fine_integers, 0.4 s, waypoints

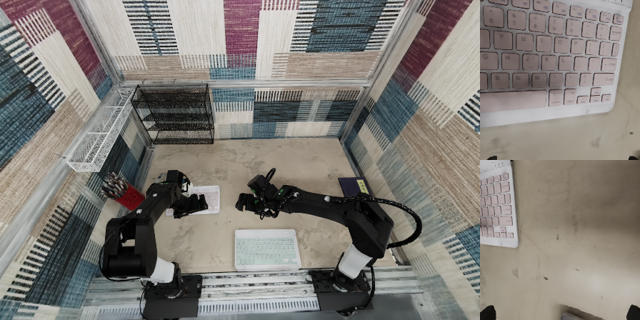R 266 24 92, 26 46 -85, -3 -88 -48, 93. L 275 245 69, 16 -34 -93, 8 -93 36, 93. Camera -114 66 884, 63 -2 -78, -3 -100 0
26598,2417,9197,-26214,1223,-3341,9320,27532,24460,6904,27723,1528,1971,9320

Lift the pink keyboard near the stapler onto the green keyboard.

34276,13094,8826,-26220,1488,-3341,9320,33948,33938,6106,27645,434,1253,9320
